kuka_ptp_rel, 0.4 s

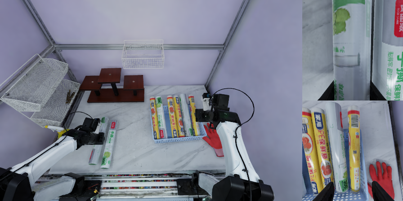R joints -14 70 64 -46 -7 -12, 325 -357 202, 60 -3 -80, -1 -100 3, 56. L joints -15 71 38 -37 -5 -14, 249 253 50, 34 0 -94, -1 -100 -1, 47. Camera -50 -61 793, 63 -1 -78, -2 -100 0

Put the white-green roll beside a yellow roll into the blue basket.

R: PTP_REL {A1 -1.66, A2 -1.24, A3 0.21, A4 -2.28, A5 -0.43, A6 -1.23}
R: GRIP(56.1)
L: PTP_REL {A1 -17.19, A2 10.71, A3 18.66, A4 -5.67, A5 -6.26, A6 -16.35}
L: GRIP(1.4)
